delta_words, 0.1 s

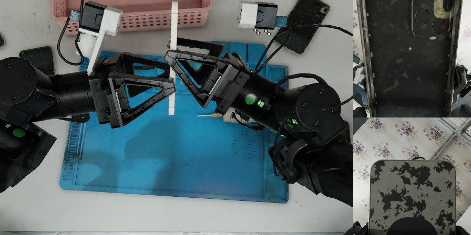R 0 519 268, -87 -31 39, 1 77 63, 70. L -14 540 238, 99 -10 13, 0 -77 -64, 86. Camera 859, 0 95 32, 100 0 0

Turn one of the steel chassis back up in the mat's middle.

R right 23 down 11 near 3 tipaway 2 ccw 2 tipright 3 close 40 L left 8 down 1 near 1 tipaway 0 open 1
